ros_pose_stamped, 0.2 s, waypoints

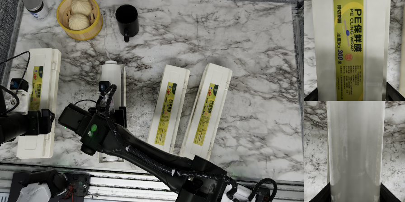R 247 141 77, 44 4 -90, 8 -100 0, 64. L 206 347 149, 32 3 -95, 7 -100 0, 83. Camera 143 -1 780, 21 2 -98, 7 -100 0
right_pose: {position: {x: 0.2469, y: 0.1409, z: 0.0768}, orientation: {x: -0.974, y: -0.041, z: -0.225, w: 0.009}}
right_gripper: {position: 0.0643}
left_pose: {position: {x: 0.2062, y: 0.3468, z: 0.1486}, orientation: {x: -0.986, y: -0.037, z: -0.164, w: 0.008}}
left_gripper: {position: 0.0827}

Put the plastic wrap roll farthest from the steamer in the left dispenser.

right_pose: {position: {x: 0.2398, y: 0.1389, z: 0.0673}, orientation: {x: -0.979, y: -0.048, z: -0.197, w: -0.009}}
right_gripper: {position: 0.0687}
left_pose: {position: {x: 0.2065, y: 0.3470, z: 0.1484}, orientation: {x: -0.986, y: -0.034, z: -0.164, w: 0.013}}
left_gripper: {position: 0.0695}
